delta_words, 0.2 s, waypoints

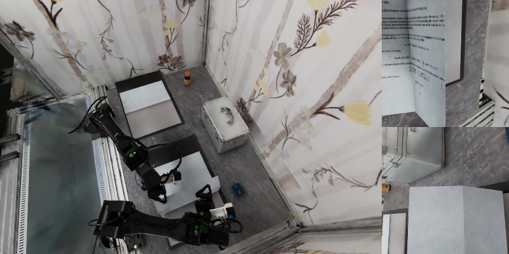R 80 855 159, 29 49 82, 21 80 -56, 95. L -113 869 143, 39 74 -55, 28 -66 -69, 0. Camera 1012, 0 86 50, 100 0 0

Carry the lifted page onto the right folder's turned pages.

R right 0 close 6 L left 17 up 7 away 38 tipaway 5 tipleft 2 close 1
